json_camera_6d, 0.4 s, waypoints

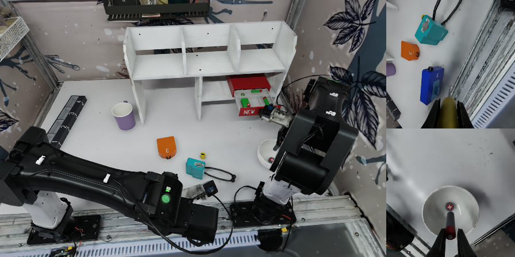R 295 44 727, -20 52 83, 59 -62 52, 13. L -51 195 590, 3 15 99, 42 90 -15, 19. Camera 712, -1 -65 -76
{"right": {"position": [0.295, 0.044, 0.727], "rotation": [-0.785, -0.594, 0.178, 0.586, -0.617, 0.525], "gripper": 0.013}, "left": {"position": [-0.051, 0.195, 0.590], "rotation": [0.907, -0.419, 0.037, 0.420, 0.896, -0.146], "gripper": 0.019}}

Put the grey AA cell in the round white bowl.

{"right": {"position": [0.292, 0.069, 0.752], "rotation": [-0.785, -0.593, 0.180, 0.588, -0.619, 0.521], "gripper": 0.007}, "left": {"position": [-0.051, 0.195, 0.590], "rotation": [0.907, -0.420, 0.037, 0.421, 0.895, -0.149], "gripper": 0.000}}
